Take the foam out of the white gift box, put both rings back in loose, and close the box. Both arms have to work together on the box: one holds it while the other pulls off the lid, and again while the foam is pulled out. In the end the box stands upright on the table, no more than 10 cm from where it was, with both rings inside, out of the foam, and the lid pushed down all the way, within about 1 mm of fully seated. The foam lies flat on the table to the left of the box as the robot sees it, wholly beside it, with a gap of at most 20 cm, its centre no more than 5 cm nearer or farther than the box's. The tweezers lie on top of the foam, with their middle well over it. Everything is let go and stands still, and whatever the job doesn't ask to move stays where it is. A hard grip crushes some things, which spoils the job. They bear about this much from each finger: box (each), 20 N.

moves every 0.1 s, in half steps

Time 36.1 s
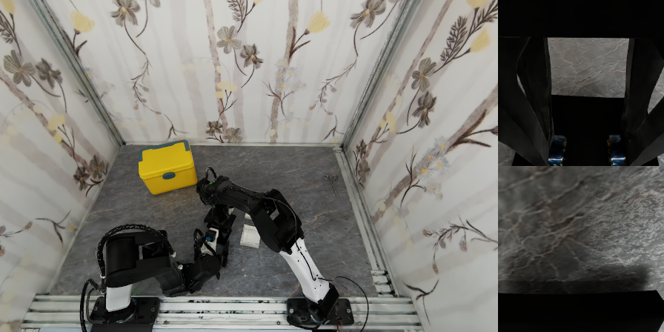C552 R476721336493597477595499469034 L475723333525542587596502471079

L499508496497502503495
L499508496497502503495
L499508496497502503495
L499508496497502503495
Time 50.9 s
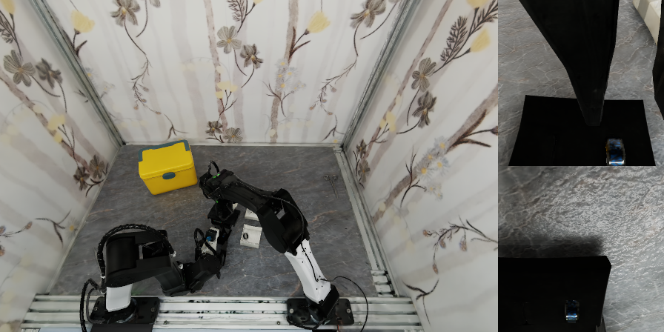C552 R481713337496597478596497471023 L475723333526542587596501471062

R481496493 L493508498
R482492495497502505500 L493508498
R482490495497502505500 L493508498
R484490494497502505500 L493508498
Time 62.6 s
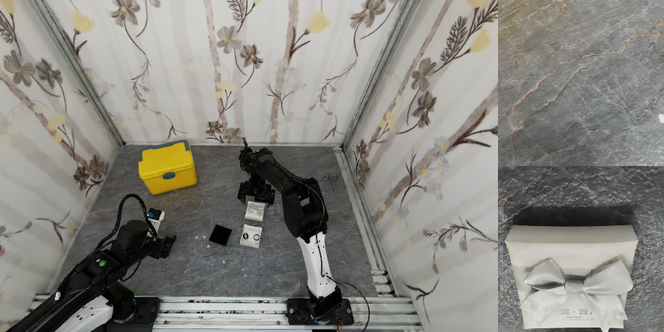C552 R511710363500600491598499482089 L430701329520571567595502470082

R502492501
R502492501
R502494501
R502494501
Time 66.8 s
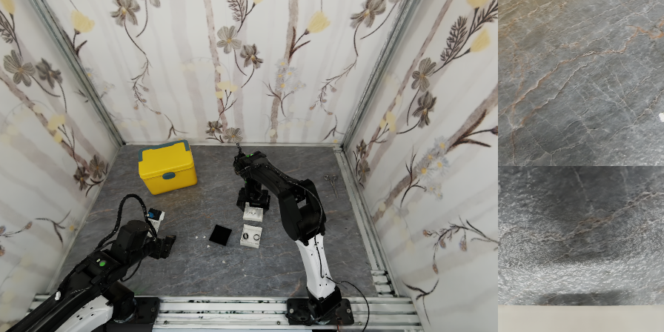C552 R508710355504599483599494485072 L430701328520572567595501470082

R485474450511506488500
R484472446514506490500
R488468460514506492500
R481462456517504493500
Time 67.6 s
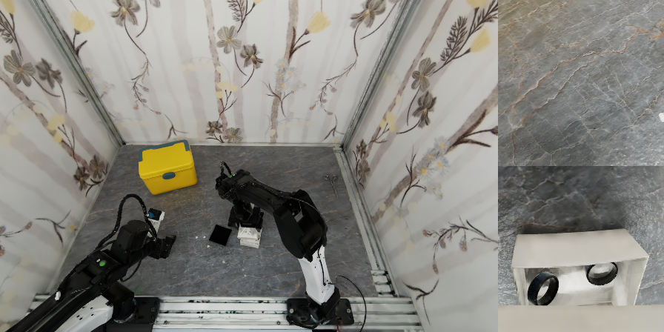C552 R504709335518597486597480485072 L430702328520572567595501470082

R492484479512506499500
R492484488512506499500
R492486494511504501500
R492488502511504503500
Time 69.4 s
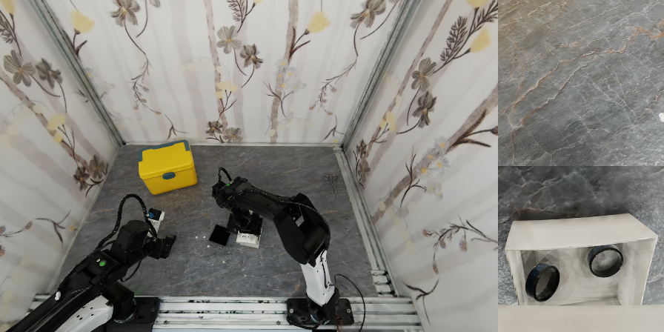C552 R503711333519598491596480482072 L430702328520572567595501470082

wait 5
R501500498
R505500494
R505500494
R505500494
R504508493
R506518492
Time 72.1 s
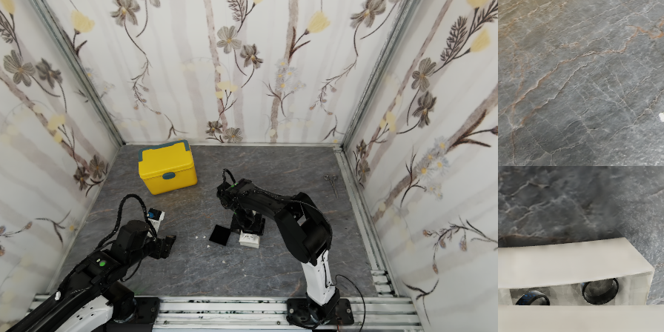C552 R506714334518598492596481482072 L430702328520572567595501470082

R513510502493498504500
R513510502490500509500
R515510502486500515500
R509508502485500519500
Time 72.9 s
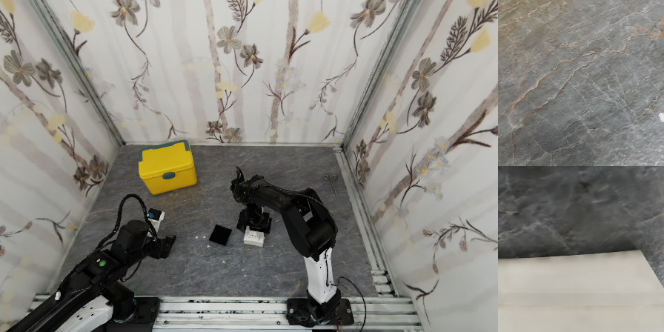C552 R510718336505598481598491480072 L430702328520572567595501470082

R493504496486496523500
R491500496491496517500
R490508495493496512500
R492514494495496510500
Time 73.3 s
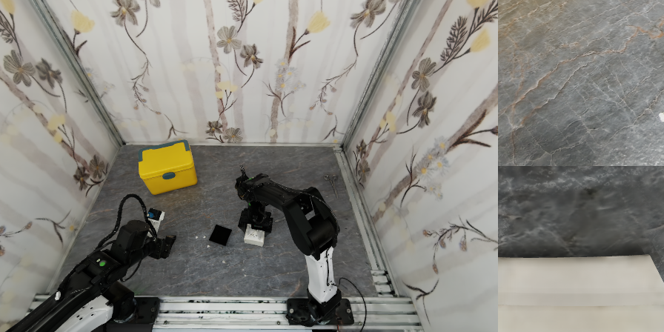C552 R510718336500598478598496481072 L430702328520572567595501470082

R494520493494496508500
R494522493493498506500
R494524495493498506500
R494528493493498506500
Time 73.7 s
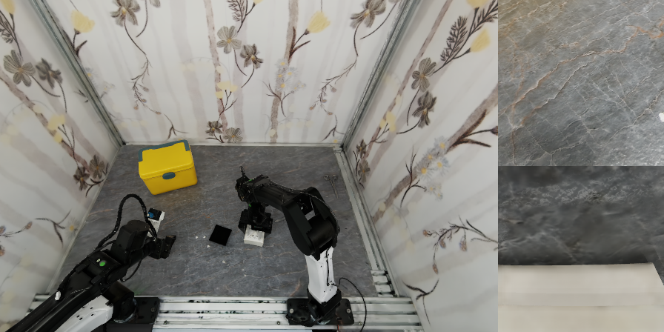C552 R510719336499598479598497482072 L430702328520572567595501470082

R496528493493498506500
R496524493493498504500
R496520495493498504500
R496518495493500504500
R496518495493500504500
R496518495493500504500
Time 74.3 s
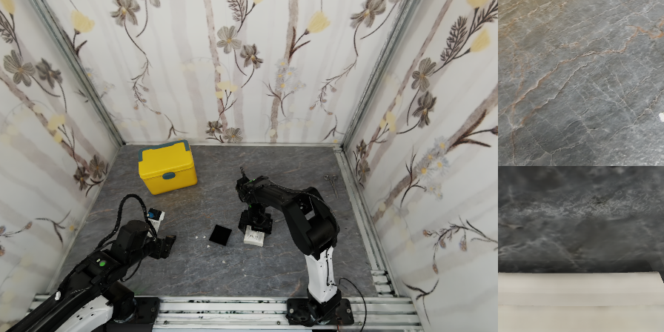C552 R509720336497598478598499482072 L430702328520572567595501470082

R496518495494498502500
R496516495
R499516496
R499516496
R499516496
R499516496
R499516496
R499516496
R499516496
R499516496
R499516496
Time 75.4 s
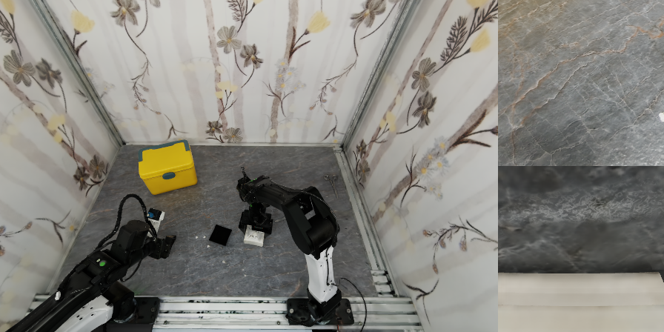C552 R509720336496597477598499481072 L430702328520572567595501470082

R499508498496500499516
R502500499496500499516
R502496499498498501509
R500484500
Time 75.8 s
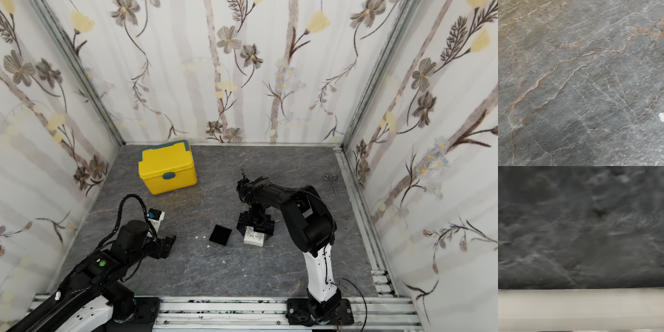C552 R510723336497597475598498482087 L430702328520572567595501470082

R498462501504498501500
R499442502508500500500
R501422504512500499500
R499402504516500499500
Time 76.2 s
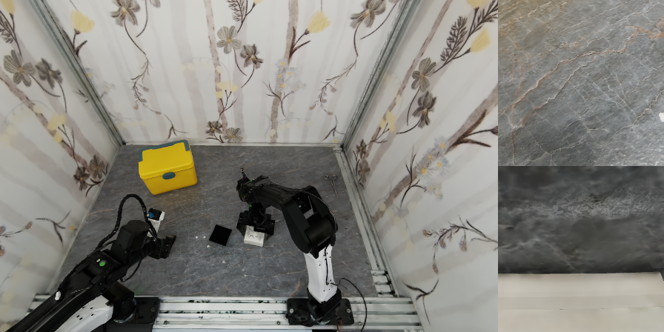C552 R509720335497597476598498482087 L430702328520572567595501470082

R513396515524514497500
R529400521526528495500
R543418527522540491495
R550436529520546490495
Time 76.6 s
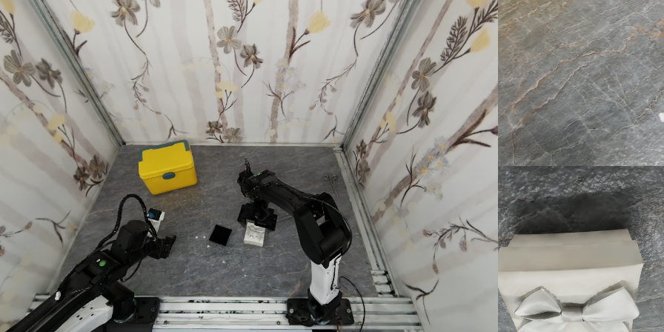C552 R511709338496599486596500472084 L430702328520572567595501470082

R558454533516550489495
R558464533514552490495
R560468533510554491495
R557472531510554493495
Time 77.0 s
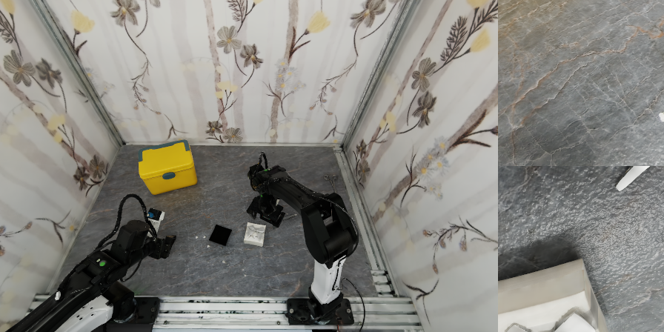C552 R519708343497599490586498449077 L430702328520572567595501470082

R557472531510554493495
R555472532512552492495
R555472532512552492495
R556472534512554492495
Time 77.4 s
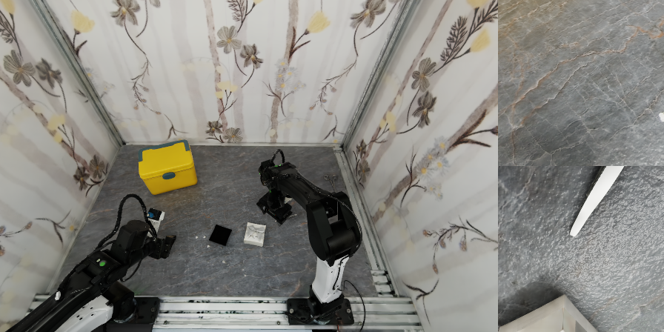C552 R525708347497600491573496432070 L430702328520572567595501470082

R551472533512550492495
R546472530512546492495
R539472528512538492495
R528472523513528494495
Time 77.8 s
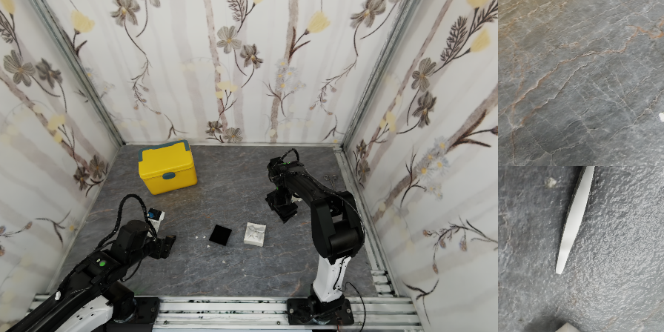C552 R532708350498600493555495416062 L430702328520572567595501470082

R523472522513524494495
R523472522511522495495
R525472522511522495495
R528472523510522493495
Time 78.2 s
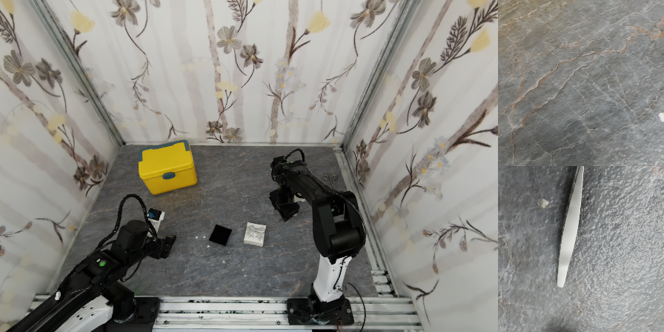C552 R535708352498600494547496412055 L430702328520572567595501470082

R526472526510522493495
R524472524511520495495
R520476519511516495495
R517478514508510493495
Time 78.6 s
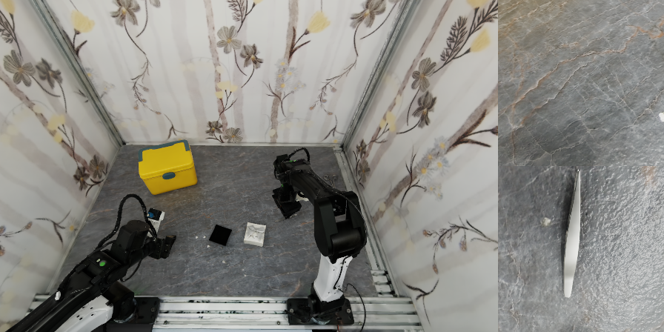C552 R536707354498600496540497409048 L430702328520572567595501470082

R512478513508506493495
R512478511507506494495
R512478511507504494495
R512478511507504496495
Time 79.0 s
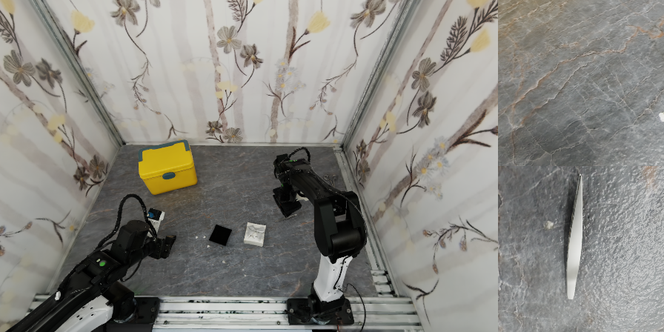C552 R537707354499600497539498408040 L430702328520572567595501470082

R510480507505504496495
R509484502503504497495
R506486500
R502488499
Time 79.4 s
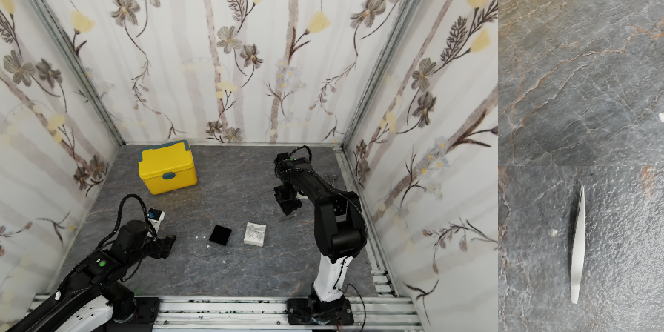C552 R538706355501600498538498407035 L430702328520572567595501470082

R502490499
R499492498
hold
hold
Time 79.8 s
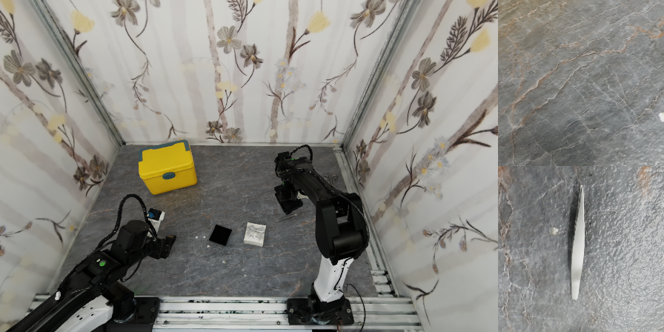C552 R538704355501600499537499407035 L430702328520572567595501470082

hold
hold
R516502506500506500500
R533502513500514500500
R531530512500514500500
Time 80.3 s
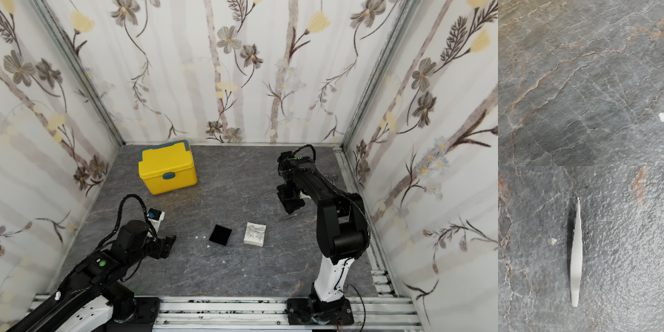C552 R541704356501600499533499406035 L430702328520572567595501470082

R517558508500508500500
R501582502
R496596499
R493592506
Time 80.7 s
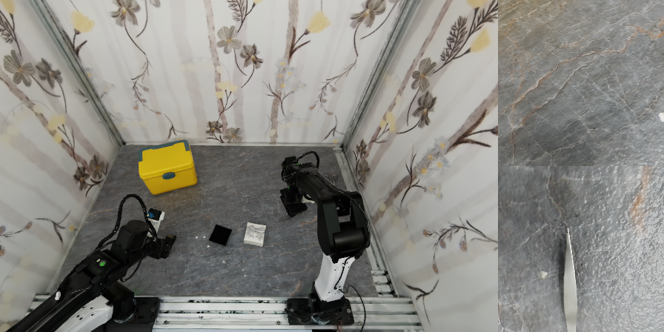C552 R543711356501600499531499405035 L430702328520572567595501470082

R494588508
R493574506
R495568504
R494562502
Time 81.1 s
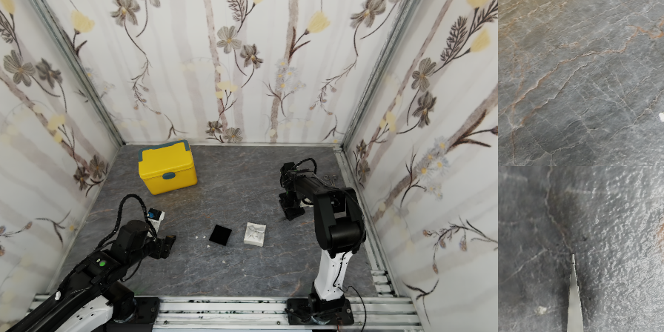C552 R543719357500600500530500405035 L430702328520572567595501470082

R496560499
R494550495
R496540493
R495532491
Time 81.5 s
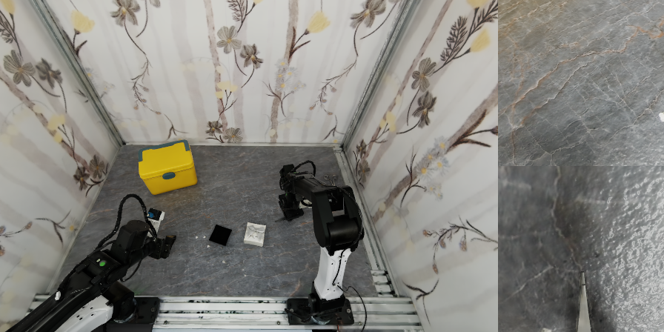C552 R543723358500600502530502405035 L430702328520572567595501470082

R497530488494498500500
R496530487494498500495
R496530487494498500495
R497526488494498500490
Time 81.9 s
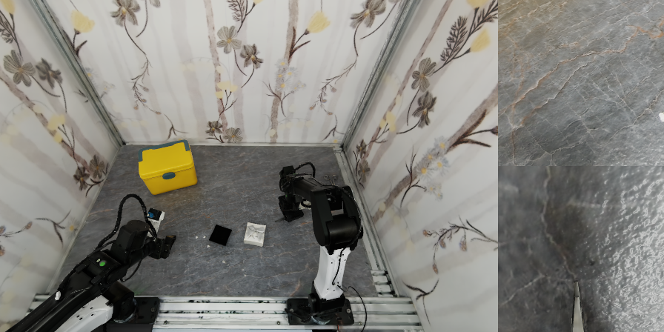C552 R543725357501600501530500405028 L430702328520572567595501470082

R496516493496498499490
R495514497498498501490
R495510497498498501490
R495510497498498501490
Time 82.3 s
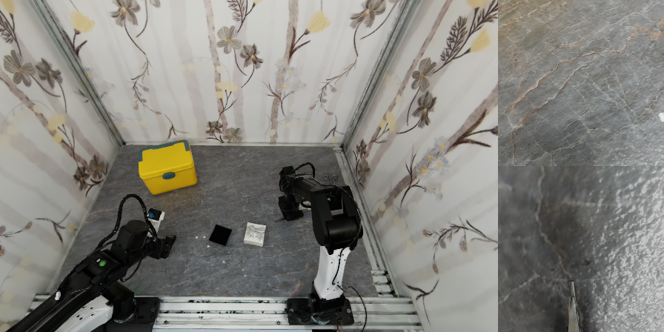C552 R543725357501600500531500405013 L430702328520572567595501470082

R497510497498500501492
R497508497498500501495
R497508497498500501495
R497508497498500501495
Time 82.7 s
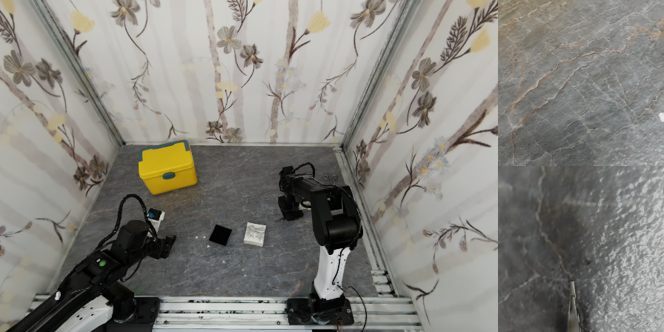C552 R543725357501600500531500405008 L430702328520572567595501470082

R497508497498500501495
R497486497498500501505
R497466497
R497434497
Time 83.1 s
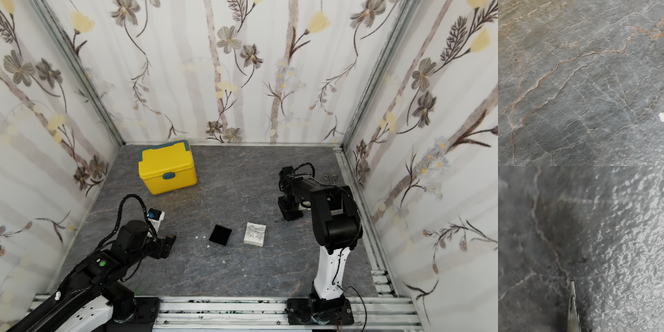C552 R543725356501600499531498405008 L430702328520572567595501470082

R498402501
R492374502
R486358496502498501500
R460386478502492501500
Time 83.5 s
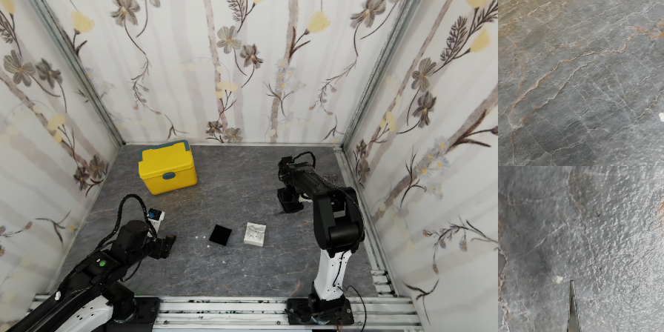C552 R542714358501600499531499405008 L430702328520572567595501470082

R440422466500490500500
R431456456498488501500
R428466461498490501500
R428466469502492501500
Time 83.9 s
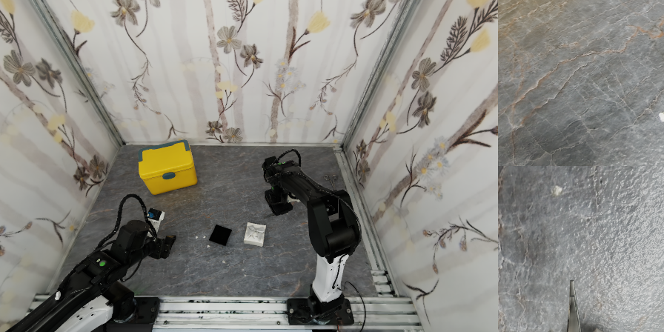C552 R528708352502600497540497409008 L430702328520572567595501470082

R430466475503492503500
R425466478505492503500
R423466481505492503500
R425472480503494503500
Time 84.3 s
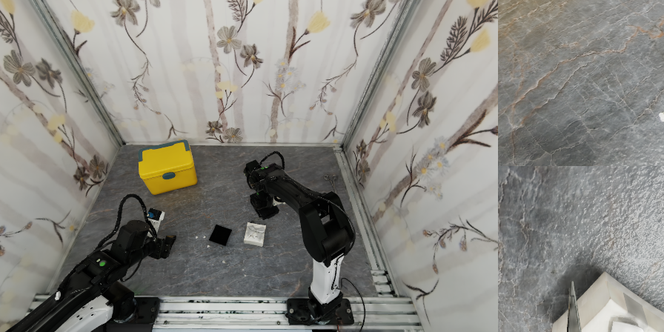C552 R515706348501600499547499412008 L430702328520572567595501470082

R425478478501494502500
R426480476500494500500
R426480476500492500500
R426478476500492500500
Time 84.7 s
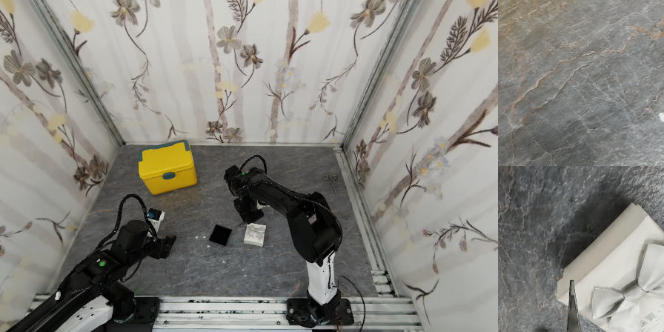C552 R503707345501600499553499415008 L430702328520572567595501470082

R426478476500492500500
R431478477500492500500
R433480476500492500500
R439480478500494500500
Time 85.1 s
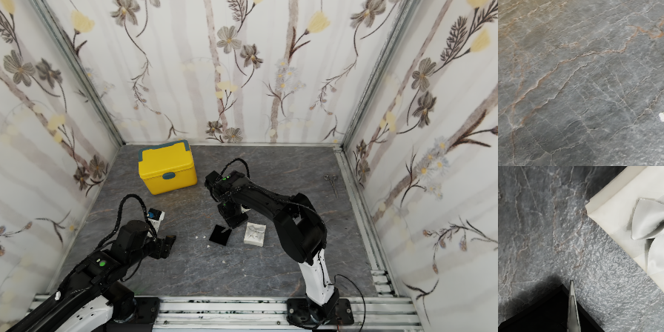C552 R488707340501600500559499419008 L430702328520572567595501470082

R449482482500494500500
R458482485
R474480491500498500500
R481484493
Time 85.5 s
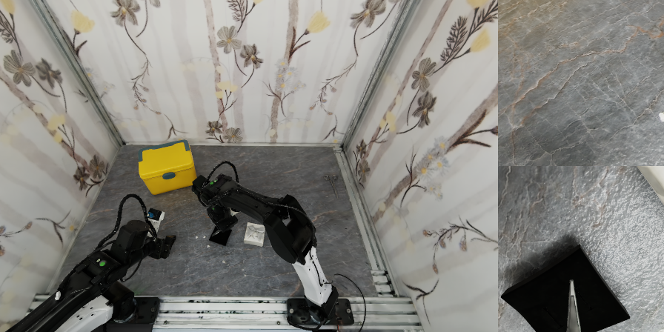C552 R481707338501600500562499422008 L430702328520572567595501470082

R486488494
R486490496
R486492496
R485490498
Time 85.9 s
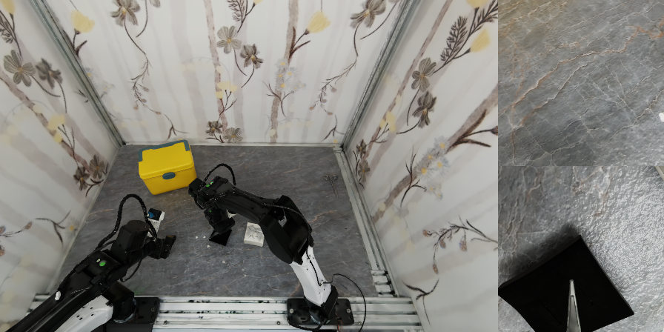C552 R479709336502600499562498422008 L430702328520572567595501470082

R485488498
R482488501
R484484503
R489482505
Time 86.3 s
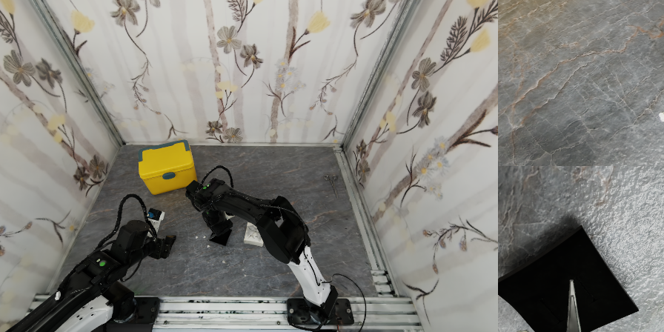C552 R477711335502600499562497422008 L430702328520572567595501470082

R493480506
R495478506
R495478506
R495478506
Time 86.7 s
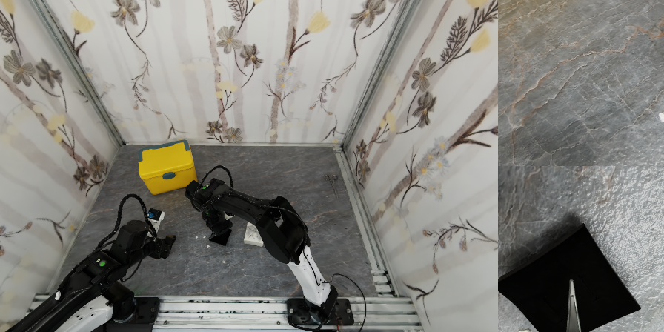C552 R476710336502600499562498421008 L430702328520572567595501470082

R495480506
R499484502
R504490499
R506494498
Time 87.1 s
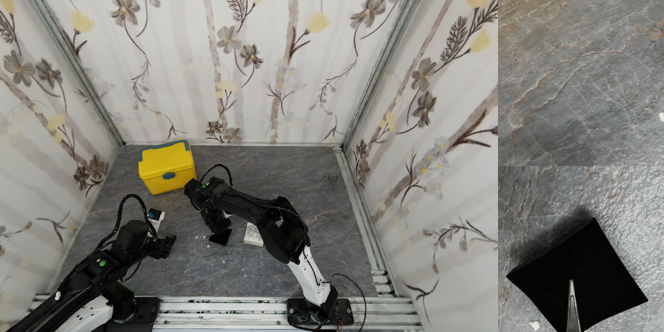C552 R475709336501600500562499421008 L430702328520572567595501470082

R506494498
R504494499
R502494501
R501494502
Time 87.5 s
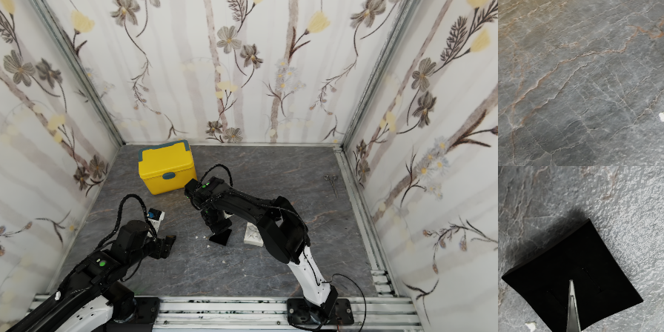C552 R476709336502600499562498421008 L430702328520572567595501470082

R501496502
R500494500
R500496500
R500496500
R501496502
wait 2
